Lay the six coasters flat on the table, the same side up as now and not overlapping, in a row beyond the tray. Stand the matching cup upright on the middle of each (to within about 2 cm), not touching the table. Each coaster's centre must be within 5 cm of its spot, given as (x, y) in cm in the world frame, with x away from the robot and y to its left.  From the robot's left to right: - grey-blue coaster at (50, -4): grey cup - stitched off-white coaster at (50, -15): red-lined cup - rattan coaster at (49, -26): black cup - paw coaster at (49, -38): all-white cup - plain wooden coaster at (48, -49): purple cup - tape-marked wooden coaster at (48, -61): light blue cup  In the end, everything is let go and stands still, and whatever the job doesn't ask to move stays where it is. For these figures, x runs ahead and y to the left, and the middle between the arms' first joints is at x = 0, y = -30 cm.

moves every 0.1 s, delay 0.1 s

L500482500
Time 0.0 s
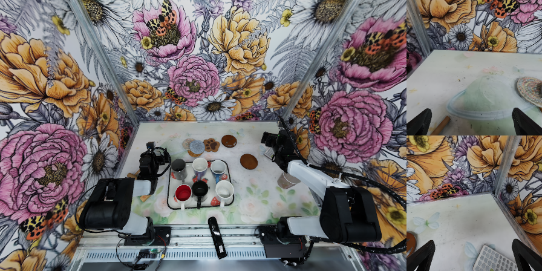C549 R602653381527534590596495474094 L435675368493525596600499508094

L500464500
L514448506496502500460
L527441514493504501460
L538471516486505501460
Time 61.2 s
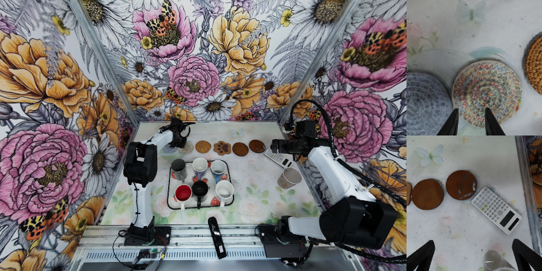C549 R605656360504583555600500493094 L465688390512591539595500470031

L494441458495497501500
L494447453492496502500
L493456448491495502509
L492463443490494502509
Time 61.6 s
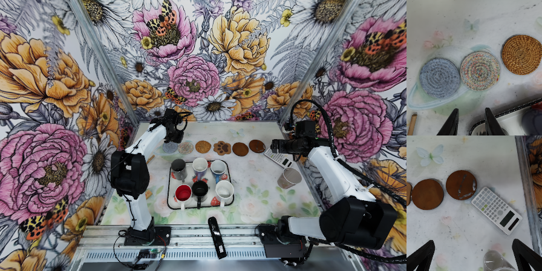C549 R605656360504583555600500493094 L463665380513591540596499472034

L492479440489494503506
L493494442490495503500
L493509443489495503500
L494518460489496503500
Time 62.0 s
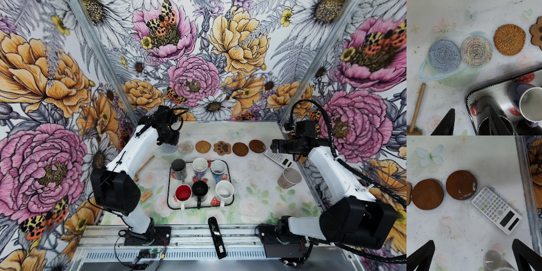C549 R605656360504583555600500493094 L461654363511592537597498475039

L495521467491496503500
L496523472493496503500
L496526471493497503500
L498520476496497503500
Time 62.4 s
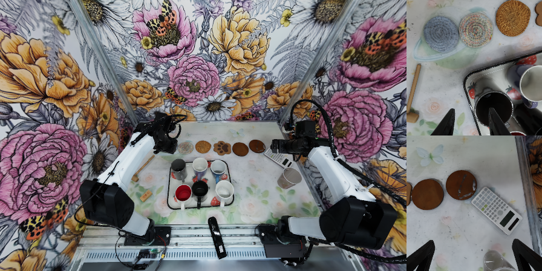C549 R605656360504583555600500493094 L459657352510594531597498477039

L498517483497497502500
L499517487497497502500
L499518492497497502500
L500520495497498502500
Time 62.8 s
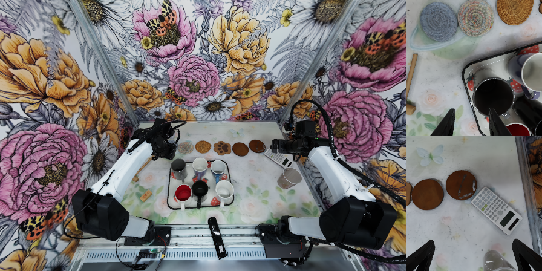C549 R605656360504583555600500493094 L459658347509595531598498478039

L500521496497498503500
L500521496498498503500
L500521496498498502500
L500518497498498502500
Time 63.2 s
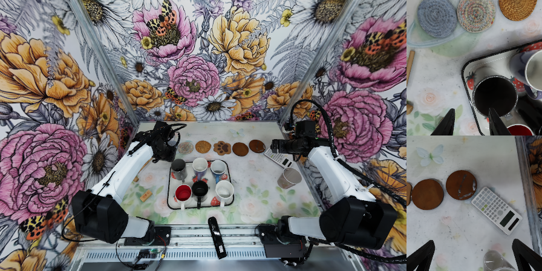C549 R605656360504583555600500493094 L459662346509595530598498478039

L500515499498498502500
L500513500498498502500
L500513499497498502500
L500513499497498502500
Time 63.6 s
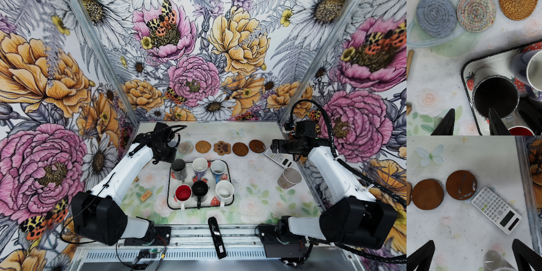C549 R605656360504583555600500493094 L459662346509595531598498478039

L500513498497498502500
L500512499497499502500
L500510499
L500507501
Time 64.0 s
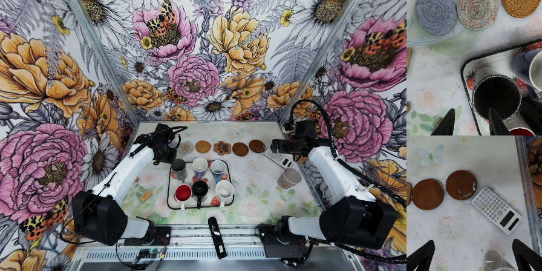C549 R605656360504583555600500493094 L459664346508595530598499479039

L500506500
L500503500
hold
hold
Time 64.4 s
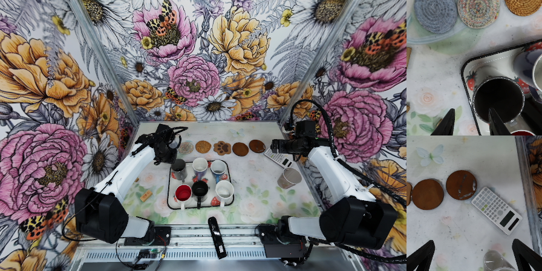C549 R605656360504583555600500493094 L459665346507595529598499480039

hold
L500510499
L500517499
L500518499
L501514502
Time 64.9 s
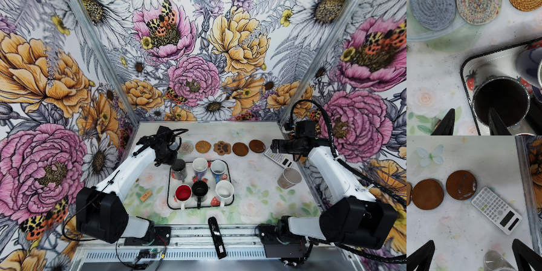C549 R605656360504583555600500493094 L458670344506596527598499480039

L502511505
L502511504
L501511503
L501509503
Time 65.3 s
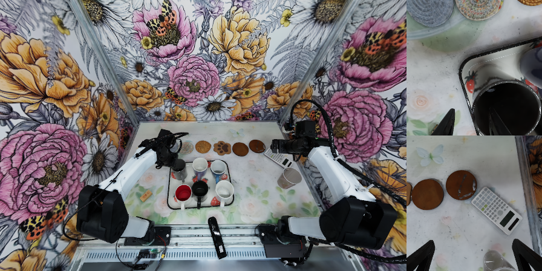C549 R605656360504583555600500493094 L458674345506596528598499480039

L501509503
L501509503
L501509502
L501505502
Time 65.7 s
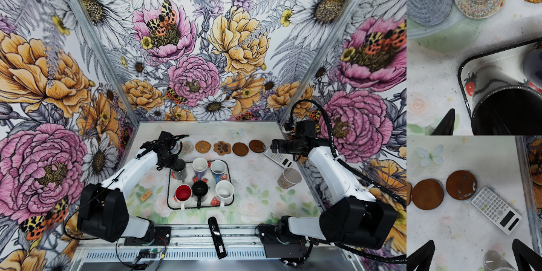C549 R605656360504583555600500493094 L459677345507596528598499480039

L501502502
L501500502
hold
hold
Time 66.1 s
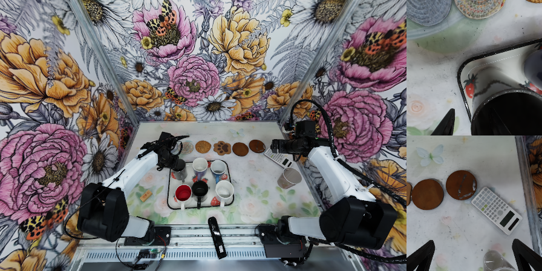C549 R605656360504583555600500493094 L459677345507596529598499480039

hold
hold
hold
L500500500500500500460
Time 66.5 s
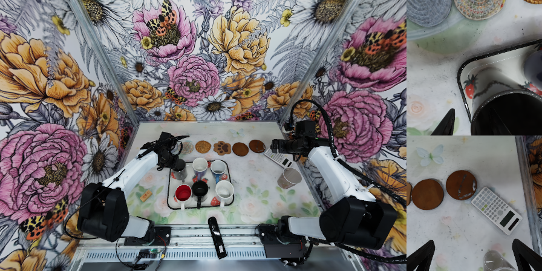C549 R605656360504583555600500493094 L459677346507595529598499480039

L500500500500500500460
L500500500500500500483
L499500500500500500494
L499500500500500500494
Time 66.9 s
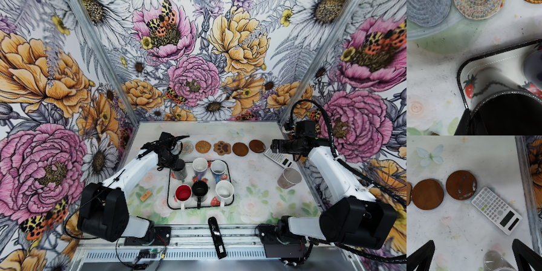C549 R605656360504583555600500493094 L459677345507595529598499480006

L499500500500500500494
L499483501
L498466503
L492459515501497500494
L488455529503495499494
L485459537505494498494
L481471540504493498494
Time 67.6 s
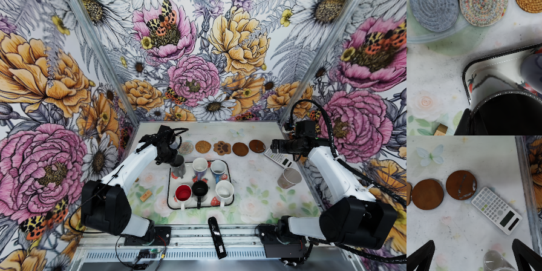C549 R605656360504583555600500493094 L456669351504596527599500484006

L480479540504493499494
L479483542504493499494
L486483532505496499494
L485480534507495498494
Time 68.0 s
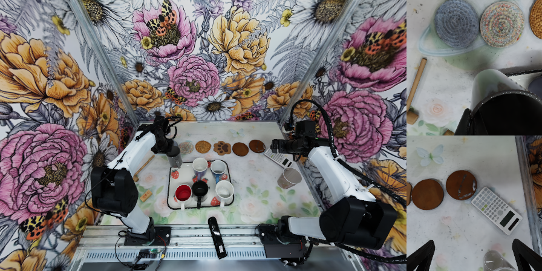C549 R605656360504583555600500493094 L450668362501597526600501492006

L484478537507495498494
L481477546508493498494
L485479538508495498494
L485481536507495498494
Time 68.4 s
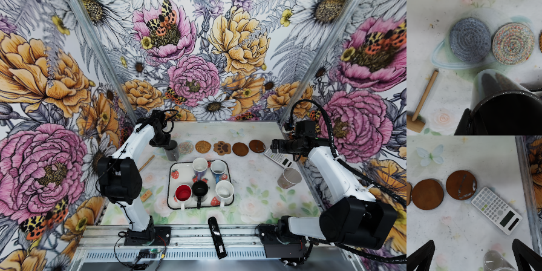C549 R605656360504583555600500493094 L444668373499596528600501499006

L484480536506494499494
L481478545507493499494
L483479536507493498494
L484481529506493498494
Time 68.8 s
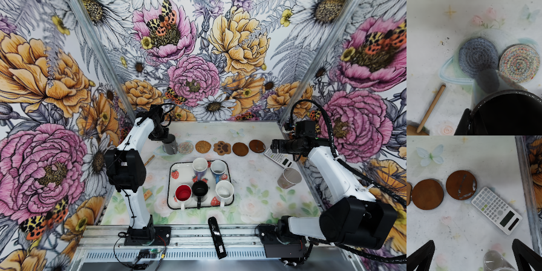C549 R605656360504583555600500493094 L440668384498596529600501503006

L485481524504494498494
L487481525504494499494
L487482524505494499494
L489483518505495499494
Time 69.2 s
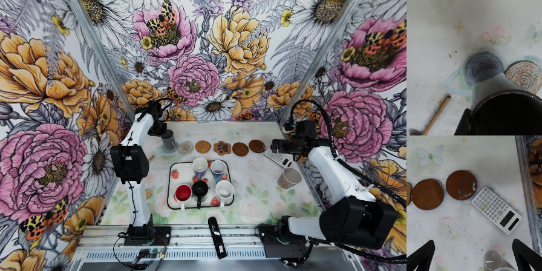C549 R605656360504583555600500493094 L437668391497596529600501508006

L490482513504495499494
L492483510504496499494
L494486507504497499494
L495488504503498498494
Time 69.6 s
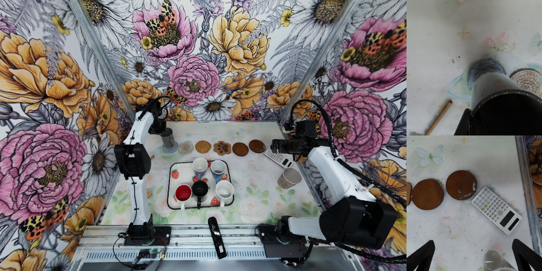C549 R605656360504583555600500493094 L435669394496596527599501510006

L496490504503498498494
L496492505503498498494
L496490506504498499494
L496486506505498499494
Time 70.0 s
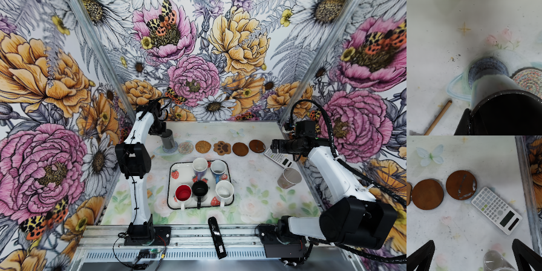C549 R605656360504583555600500493094 L435671393496597525599501510006

L496484506505498499494
L497484506505498499494
L497484506505498499494
L497483507506498499494
L497483506506498499494
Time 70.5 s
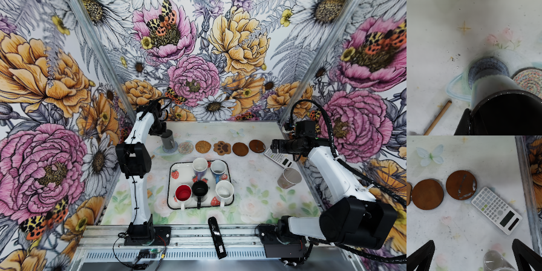C549 R605656360504583555600500493094 L435671394496597525599501511006

L497487505504499499494
L498489504504499499494
L500490503503500499494
L502496500
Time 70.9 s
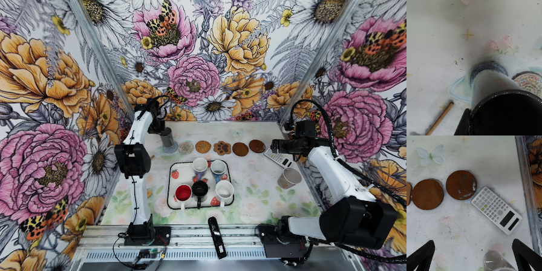C549 R605656360504583555600500493094 L433668395496596528599501513006

L502497499
L502497499
L502497500
L502497499
L501497499
L501497499
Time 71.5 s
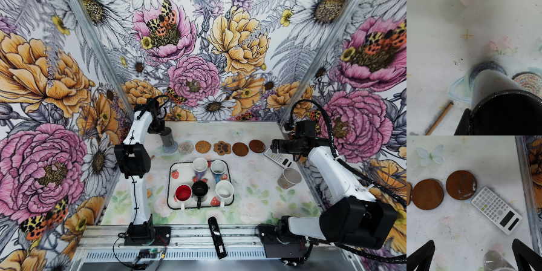C549 R605656360504583555600500493094 L434668395497596528599500513006

L501497499
L501497499
L500498499
L500498499
L500498499
L500498500
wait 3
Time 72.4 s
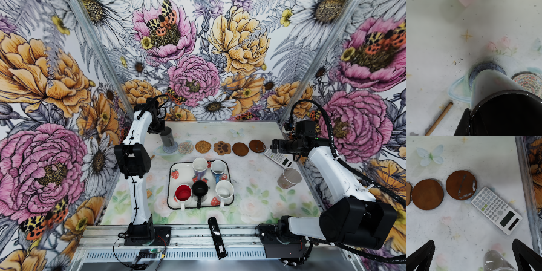C549 R605656360504583555600500493094 L434668395497596529599500513006

L500509500501500500494
L500516501502500500494
L500520502
L500519506503500501494
L500516510504500501494
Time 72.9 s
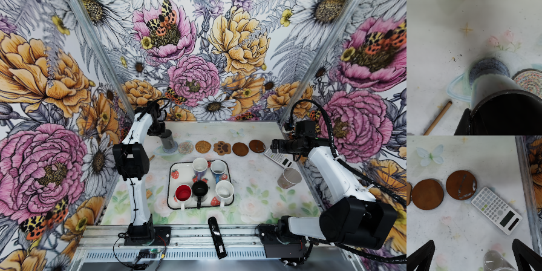C549 R605656360504583555600500493094 L434673393497596527599500513006

L500513509504500501494
L499509508504500501494
L499508506503500501494
L499507503
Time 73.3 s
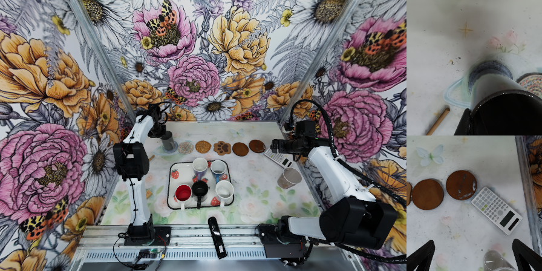C549 R605656360504583555600500493094 L434677394497596529599500513006

L499508500500500500494
L499508499
L500508500
L500508500
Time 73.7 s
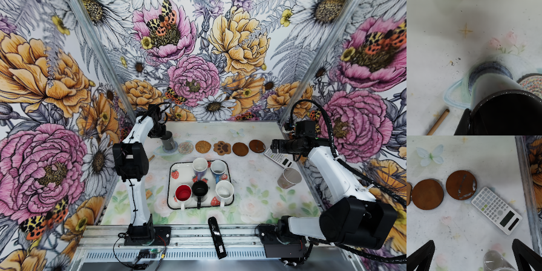C549 R605656360504583555600500493094 L434677394497595530599499513006

L500507500
L500508500
L500508500
L500507500
L500507500
L500507500
L500506500
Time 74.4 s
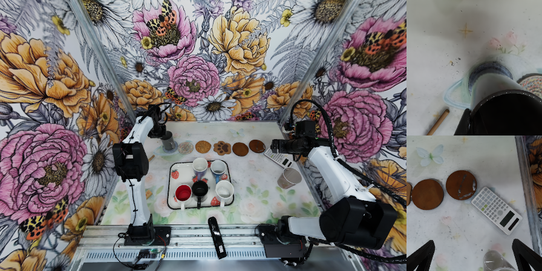C549 R605656360504583555600500493094 L434677394497595530599499513006

L500506500
L500506500
L500506500
L500506500
L500506500
L500505499
L500505499
L500505499
L500505499
L500505499
L500505499
L500504499
L500501499498500500526
L500498499498500500526
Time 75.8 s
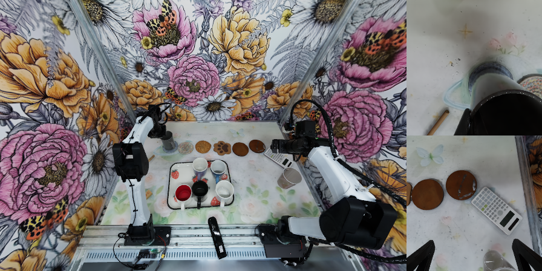C549 R605656360504583555600500493094 L434677394497595531599499513012

L500498499498500501520
L499497498
L498495498
L498495498
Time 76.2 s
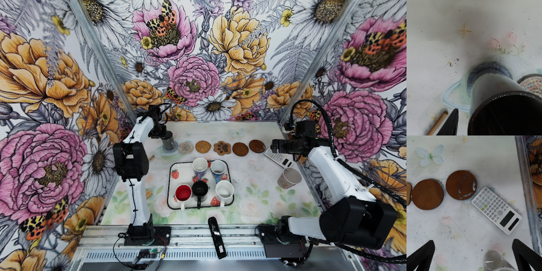C549 R605656360504583555600500493094 L434678394498595530599499512031

L498495498
L498495498
L498496498
L499498498
L499501497
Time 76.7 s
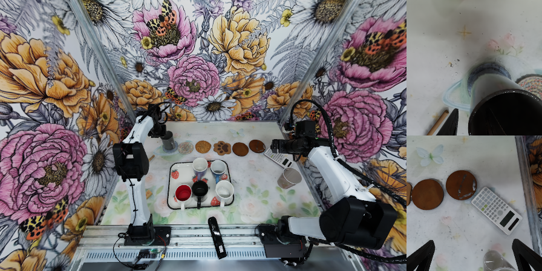C549 R605656360504583555600500493094 L434676394498595530599499512031

L498502498
L498501499
hold
hold
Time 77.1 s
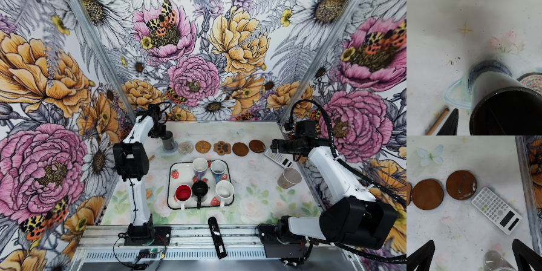C549 R605656360504583555600500493094 L434677393497596528599499513031

hold
hold
hold
R485502497499499500460 L500486498
R470504495497497499460 L501473495
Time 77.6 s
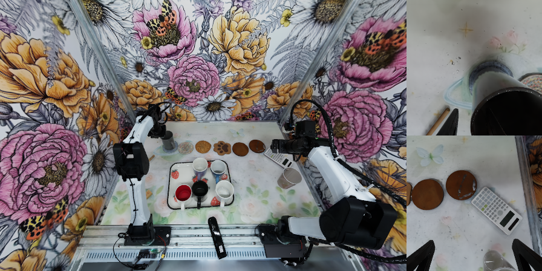C549 R604656360504583555600500493076 L434676394497596529599500513031

R470504494497497499465 L501473494
R467506490495497500485 L501471488500500500500
R468507487494499500492 L500471480500500500500
R462508485493498499500 L499463477
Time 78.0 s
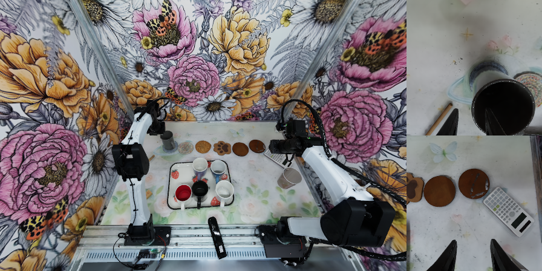C549 R593657359500585553600500500041 L434670392497596528599500513031

R458508485493497499500 L496461469506500500500
R460508485493499499500 L494465461509501500500
R462508487493499498500 L493473455511501501500
R462508488493499498500 L490480462514501501500
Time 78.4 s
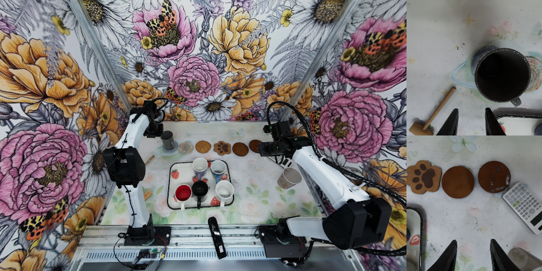C549 R577659355496587548600500508041 L433663380496596529599500512031

R462507490493499498500 L489486468515501501500
R462505490493500498500 L489490470515502501500
R462504490494500498500 L490491471516502500500
R461505490494499498500 L491490470516502500500
